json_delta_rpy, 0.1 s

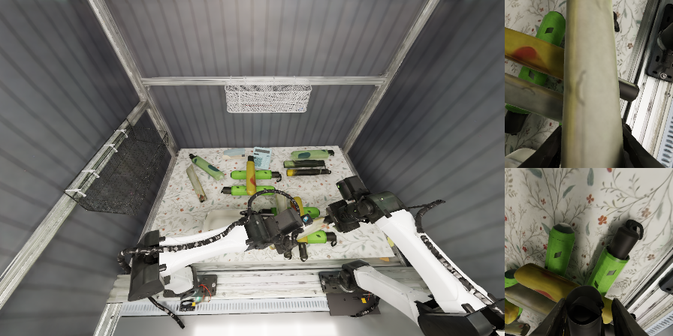R 189 -256 163, 21 8 -97, -92 -31 -23, 42. L 132 -76 164, 19 -52 -83, -94 -34 0, 47. Camera -53 57 795, 63 -1 -77, -2 -100 -1

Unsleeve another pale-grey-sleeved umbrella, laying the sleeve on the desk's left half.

{"right": {"position": {"x": 1.1, "y": 0.2, "z": 0.5}, "rotation": {"roll": 0.1, "pitch": -0.3, "yaw": 0.2}, "grip": 0.00}, "left": {"position": {"x": 1.0, "y": 0.2, "z": 1.2}, "rotation": {"roll": 0.0, "pitch": -0.3, "yaw": 0.3}, "grip": 0.05}}
